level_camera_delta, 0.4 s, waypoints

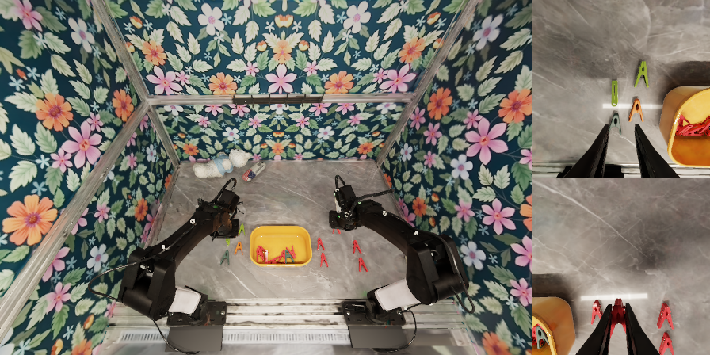R 282 819 419, -3 95 30, 100 6 -8, 18. L -162 799 370, -1 98 19, 100 0 1, 32. Camera 904, -1 77 63, 100 1 0

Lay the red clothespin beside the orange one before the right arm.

R553517517501493496485 L500500500500500500499
